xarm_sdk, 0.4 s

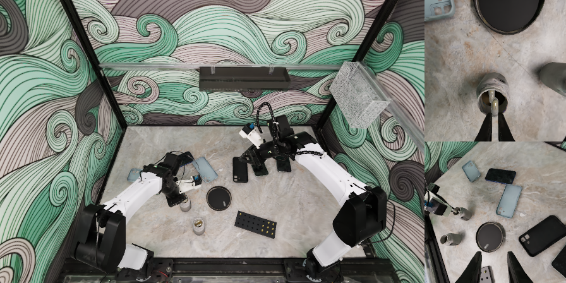R 348 -60 243, 23 70 -68, 77 -55 -31, 30. L 242 188 97, 11 -23 -97, -91 -40 0, 9. Camera -135 62 908, 64 0 -77, 0 -100 0
right.set_servo_cartesian([348.0, -60.3, 243.0, -155.4, -41.6, 37.4])
right.set_gripper_position(270)
left.set_servo_cartesian([242.3, 187.7, 96.6, -179.8, -14.9, -66.2])
left.set_gripper_position(85)

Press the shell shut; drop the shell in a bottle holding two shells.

right.set_servo_cartesian([347.9, -60.3, 242.9, -155.5, -41.6, 37.5])
right.set_gripper_position(278)
left.set_servo_cartesian([238.8, 188.1, 95.4, -179.7, -15.1, -65.4])
left.set_gripper_position(62)
